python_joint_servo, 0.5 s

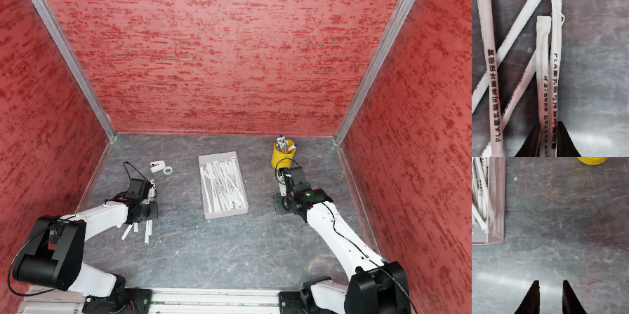R joints 16 72 52 -42 1 4, 293 -224 135, 46 10 -88, 21 -98 0, 20. L joints -8 86 37 -17 -7 -18, 302 277 21, 41 6 -91, 17 -99 1, 15. Camera -121 -55 894, 63 0 -78, 1 -100 1
right.servo_j([0.282, 1.257, 0.910, -0.728, 0.022, 0.071])
right.gripper.move(0.020)
left.servo_j([-0.146, 1.500, 0.647, -0.303, -0.118, -0.310])
left.gripper.move(0.015)

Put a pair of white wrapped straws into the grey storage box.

right.gripper.move(0.021)
left.servo_j([-0.148, 1.439, 0.710, -0.332, -0.147, -0.310])
left.gripper.move(0.014)
